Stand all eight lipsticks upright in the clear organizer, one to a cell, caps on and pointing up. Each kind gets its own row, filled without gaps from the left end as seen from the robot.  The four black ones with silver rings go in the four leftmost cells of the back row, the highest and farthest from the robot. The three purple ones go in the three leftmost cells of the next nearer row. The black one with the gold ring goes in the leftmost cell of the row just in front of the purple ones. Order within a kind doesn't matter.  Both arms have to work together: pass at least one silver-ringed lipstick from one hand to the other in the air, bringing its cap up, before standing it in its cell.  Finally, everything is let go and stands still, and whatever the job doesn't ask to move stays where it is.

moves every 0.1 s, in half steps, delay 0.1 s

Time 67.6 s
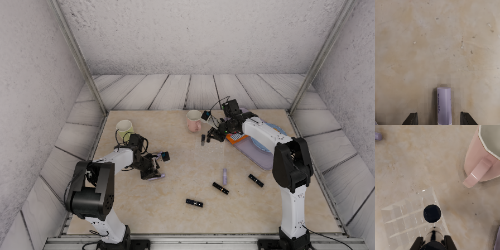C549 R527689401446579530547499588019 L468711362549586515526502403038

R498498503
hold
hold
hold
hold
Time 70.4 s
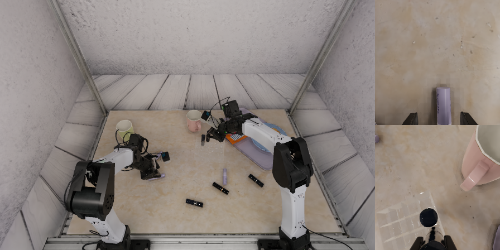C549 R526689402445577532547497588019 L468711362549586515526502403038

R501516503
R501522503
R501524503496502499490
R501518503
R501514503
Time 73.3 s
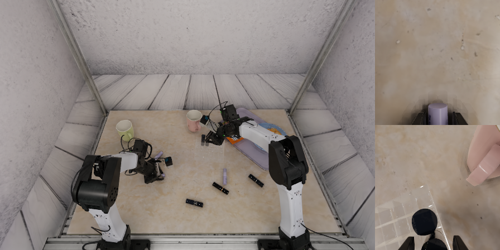C549 R526698402446579529547500588036 L470720361550586514525501403020

R498460499507502504500 L487518494494496508485
R497438498511502505500 L489508498497496508485
R499414494514502507500 L492494504501496506485
R500390493521502509500 L494482508505496503490
R509376472526502498507 L494458508513496502490
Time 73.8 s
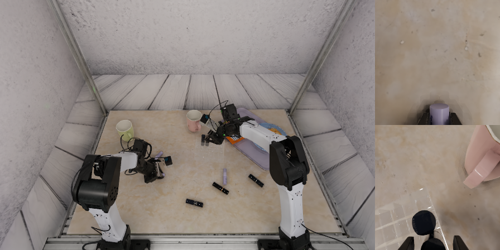C549 R526695403445577532548498588036 L470720362550585514525501403015

R516376451529504486507 L494436508522496500490
R528402432532508478513 L496424509513490499490
R532430416532508473509 L496426509499484497490
R538454415530508472505 L500438507485478497490
R543464425534510474500 L503438507479476496490
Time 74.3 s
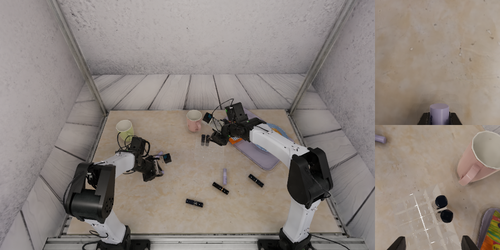C549 R529679391451576543548482586051 L470711361551584518529503404015

R543464432539512478500 L505436503477476494490
R541464431542512480500 L506434502476476493490
R529460459536510486500 L506448499483482493490
R527458463538512489500 L511448498481482492490
R529464459540514491500 L516448494478480493490
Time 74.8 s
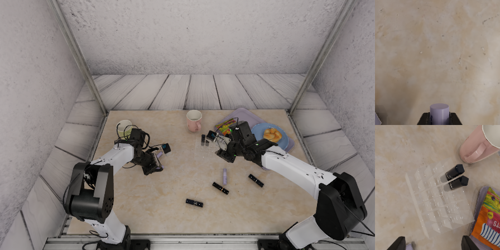C549 R535678374462574556547464580052 L470703362551585513541489409016

R537476433540516491500 L520438499477478492490
R528466454535514494500 L518450502484482492490
R528460461537516498500 L523452498478480490490
R528462458539518499500 L529450493471476490490
R528474454533516500500 L530450498475478491490
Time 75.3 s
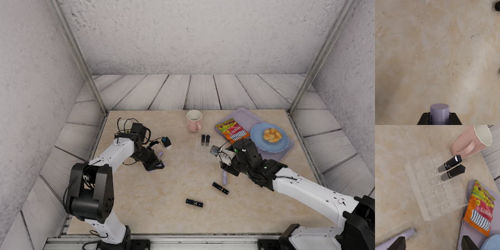C549 R539678361468565568546448572052 L473696362553585507550476417016

R529470449534518503500 L537446498471476490490
R529466452536522507500 L543448493464472488490
R528472444535522509500 L555446493458468487490
R530472443535524509500 L562446493456464487490
R526466457531526511500 L566452491454462486490
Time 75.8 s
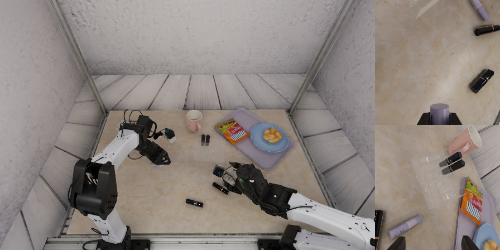C549 R541679347470554579546436562052 L481687361557582499559459431016

R520462466527526510500 L568456492454462486490
R517460475524526511500 L568460492453462488490
R515464477521524512500 L570462496454462486490
R516470487518522509500 L573464498456462487490
R514474497514520507500 L575468499456460487490
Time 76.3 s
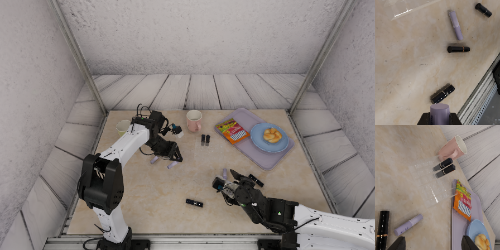C549 R540675338472543586550430551052 L494682359563577490567439458016

R511476509510518507500 L577470503457460486490
R503478517508514506500 L578470506457460486490
R499472516509512508500 L580470510459462485490
R496464517509510511500 L580470513459462485490
R496460517509510511500 L582470514462462485490
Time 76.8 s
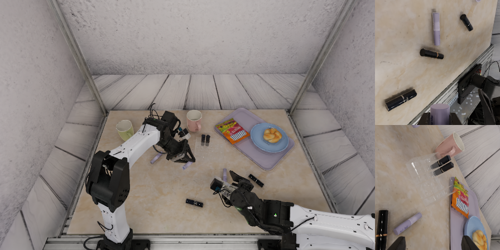C549 R539677338475542587550428548052 L508680357570569483569428493016

R497458515509510511500 L582472514462462485490
R501460513509510511500 L559474515474470488490
R502464511509510511500 L555478515474474488490
R504464512508508510500 L549484513476474489490
R504464512509510508500 L549488509476476489490
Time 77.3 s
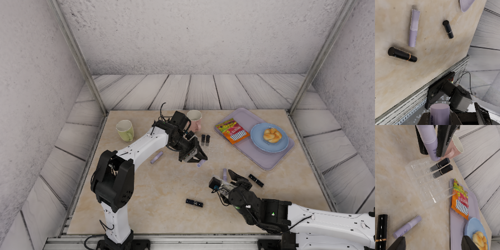C549 R538676339475541588551429548052 L520677357577561483563425520016

R505464511509508508500 L541492508482482491490
R503466509509508508500 L535486509487486491490
R504466508509508508500 L531484511491488492490
R504466508509508508500 L529488510492490494490
R504466508509508508500 L530490505493492496490
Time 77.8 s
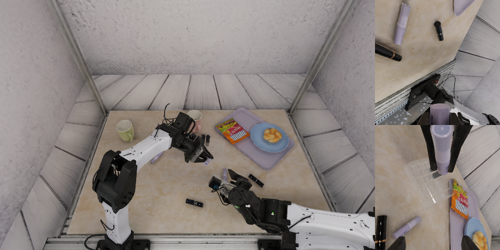C549 R538676339476541588552429548052 L525676357581557484558427535016

R504466508509508508500 L527490506493492496490
R504466508509508508500 L528488509494492494490
R506466509509508508500 L525488509497492493490
R506468509507508507500 L521490509499494494490
R506470506507506507500 L514492507501496496490
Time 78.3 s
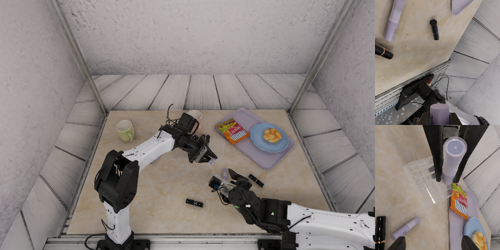C549 R538675339476540588552429547052 L529676357582555484556428542016

R506472506507506507500 L510492507
R506474506506506506500 L507494507
R506474506506506506500 L507494507
R506474506506506506500 L507494507
R507476504506506506500 L507494507
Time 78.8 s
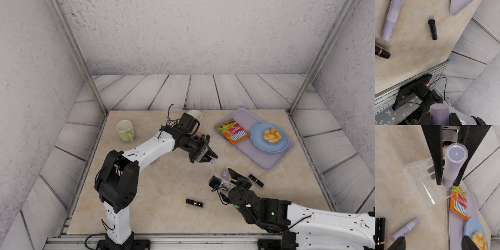C549 R538675339476540588553429547052 L530675357583554485555429543016

R507476504507506504500 L507494507
R507478504507506504500 L507494507
R505480503504504505500 L506494506
R505482503504504505500 L505496503
R503482502504504505500 L503496502
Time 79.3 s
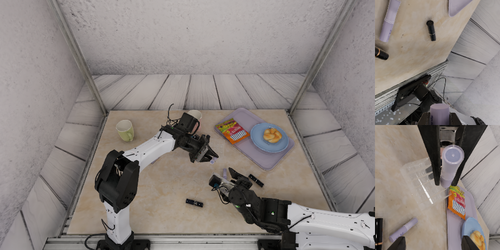C549 R538674340477539589554429545052 L530675358583554485554428543016

R503482502504504505500 L503498502
R503482502504504505500 L502498501
R503482502504504505500
R503484502504504505500
R503486502504502505500
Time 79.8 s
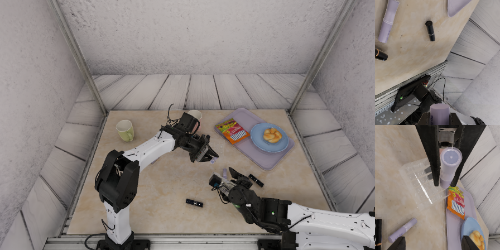C549 R538673340477538589554429544052 L530675358583554485554427542016

R503490502
R502492501
R502496501
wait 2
R484484513 L501490503503500499490
R466472526504500501500 L499480504504498498490
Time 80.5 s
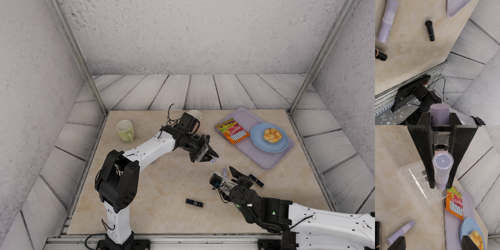C549 R538672340477537590556429543052 L531675358583553485554427542016

R467474524 L499480504
R462480525 L499482504
R465486524 L499482504
R460486528503496499500 L499482504
R465492520 L499482504
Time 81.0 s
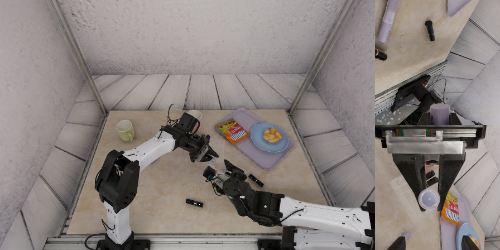C549 R533667345479535591557428541052 L531675358583553485554428543016

R471494514 L499482504
R474496514 L499482504
R473494516 L499482504
R474498514 L498486503
R476500511 L499488502
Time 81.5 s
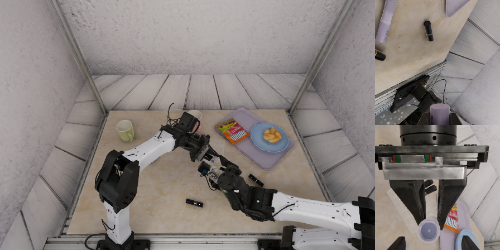C549 R529665349478533592557428540052 L531674358584553486554427542016

R480502508498496499492 L497490501
R480502508498496499492 L497490501
R484504506498496499479 L497490501
R488504504498496499484 L497490501
R490506501498496499492 L497490501
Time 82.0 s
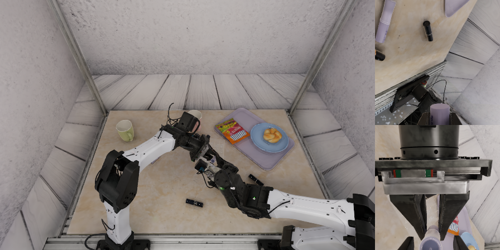C549 R526665350478533592557428540032 L531674358584553486554427542016

R490506501 L497490501
R490506501 L497492501
R490506501 L500494500
R493506500498496499472
R494504498499496497472
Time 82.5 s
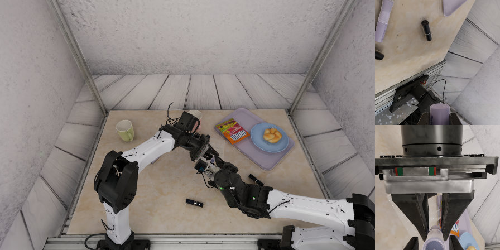C549 R526665350478533592557428540022 L531673358584553486553426542016

R497506498498496496486
R497508498498496496486
R497508498498496496486
R497508498
R497508498
R497508498
R497508498
R497506498
R497506498
R497506498
R497506498
R498506496
R498506496
R498506496
R498506496
R498506496
R498506499
R500506500
R500506500
R499506497
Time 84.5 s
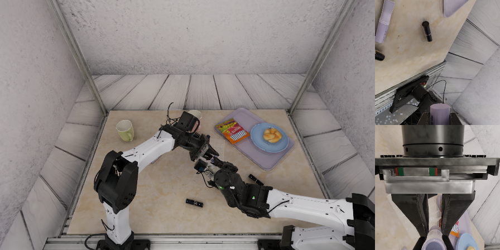C549 R526665351478534592556428540015 L531673358584553487553426542016

R499506497
R499506497
R500506500
R500506500
R500506500
R499506497
R499506497
R499506497 L499490502503500499520
R501506498 L499480504506500499520
R501506498 L499482504506500499517
R504502501 L498494499
R506504502 L477482502
R506504502 L456470505
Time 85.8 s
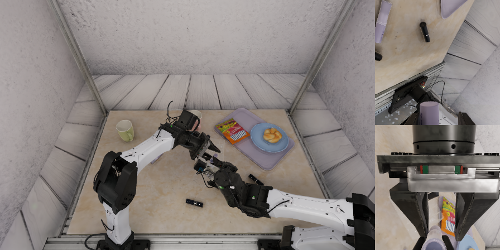C549 R525665350477534591555428541015 L531671359584554488553426542034

R506504502 L433466511513510506500
R507506500 L416468518522520514500
R506502502 L431488510521522516500
R507478514496514509490 L425530501516526527500
R507456526489520517490 L418570501510528535500
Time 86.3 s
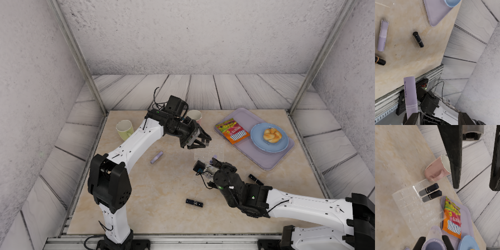C549 R525666350476537590553428544015 L520658365583555495554421528034

R507448526488522521490 L428576503506526535500
R511442534487526527490 L422584516509526537500
R514452536481528526490 L417588517509528540500
R512466532482524519490 L429582513507526536500
R512464537482526524490 L421584517510526535500
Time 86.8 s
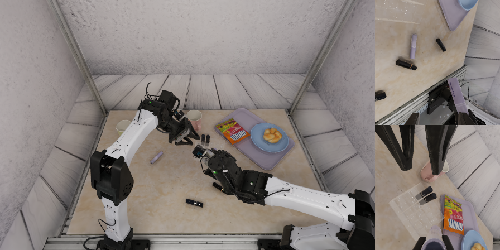C549 R524657356481542589565438544015 L508660369573568495568427510034

R512466539479526524490 L417588517511530538500
R512470539483524522490 L431584514507526533500
R511472545482526524490 L426588521510528535500
R510478547480526523490 L422592520511530538500
R506482545484524521490 L431584517507528533500
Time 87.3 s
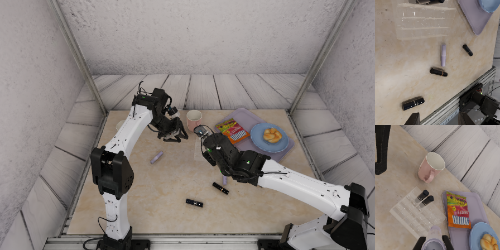C549 R524650364486551585577452541015 L496666375562579498578438491034

R506492549483526522490 L426590521508528534500
R506502552481526526490 L425596522510530535500
R506500549485524523490 L436590517508526532500
R506514549483526525490 L430602518508528534500
R505524547482526524490 L428612522509528537500
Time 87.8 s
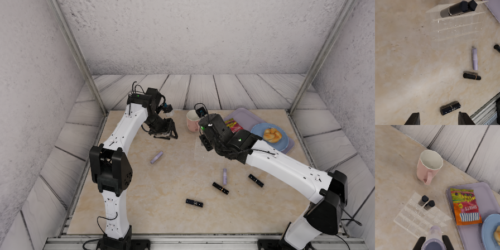C549 R523650375491560579587467535015 L484672381549587505584454473034

R503520543486524522490 L436604517505526532500
R503530543485526523490 L436606520509526533500
R502538540482528527490 L435610522513530535500
R501528534486526524490 L442606515508526532500
R503536535486526524490 L443602517512528532500
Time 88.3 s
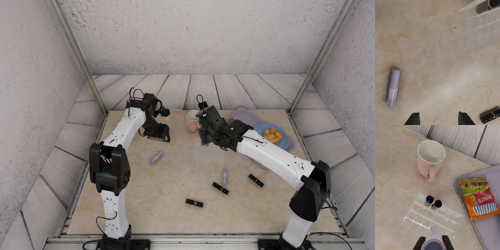C549 R523657383493569572595482527015 L475683386536593511586471458034

R502544533485528526490 L443604520518528534500
R503534528487526523490 L451598513513526530500
R503538528488524521490 L455592511514524529500
R501536524491522521490 L462578513517522525500
R502532523492522519490 L464580507512520525500
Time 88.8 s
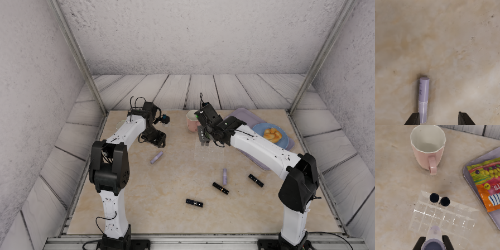C549 R523667388493577564599496517015 L468697391525595519583489445034

R503522521497518515490 L470566502507516522500
R506520523499516509490 L477554499503512517500
R509516523501514506490 L481552492499508512500
R511518524503512502490 L484554484493508510500
R512516522504510501490 L484554480489506509500
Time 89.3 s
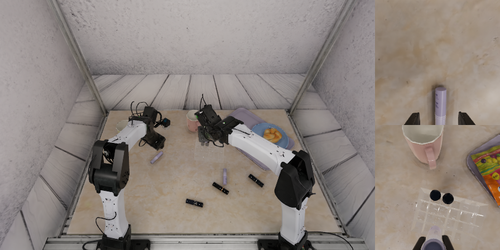C549 R523673389492580560599502510015 L466703394520594526580500441034

R512514522504510501490 L484552480489506509500
R513518521504510501490 L486558478487504508500
R516524520503510499490 L485562476486504510500
R515526517501510498490 L484566473484504509500
R513520516501508498490 L486564471484504509500
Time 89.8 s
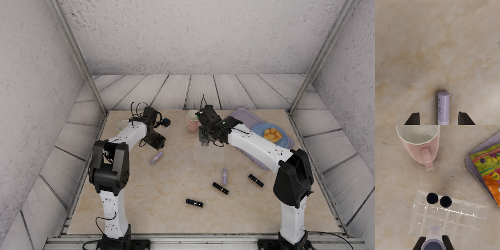C549 R524675391493580559600502509015 L466703395520594529580501440034

R510514514504508498490 L486562471482504509500
R508508513506508499490 L485560468482504509500
R508506513506508499490 L484560470482504509500
R509508511506508499490 L484558470482504509500
R509508511504508498490 L485558468482504509500
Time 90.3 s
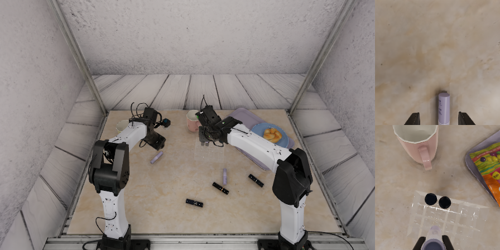C549 R524676391493580559600502508015 L466704395520594529580501440034

R509508511504508498490 L485560468482504509500
R509506511504508498490 L485560468482504509500
R509506511504508498490 L485560468482504509500
R509504511504508498490 L484560470482504509500
R509504511506508499490 L484560470482504509500
R509504511506508499490 L487554472483504508500
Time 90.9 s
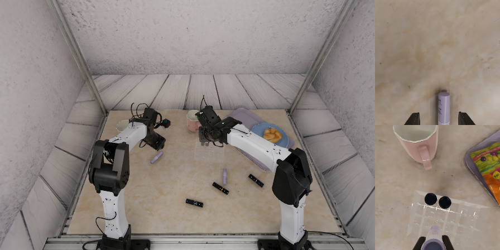C549 R524677391494581559600502508015 L466705395520594528580501440034

R509504511506508499490 L488548475486504507500
R511504509506508499490 L488548475486504507500
R511504509504508498490 L488548475486504507500
R511502509504508498490 L489546476486504507500
R511500509504506498490 L488544478486504507500
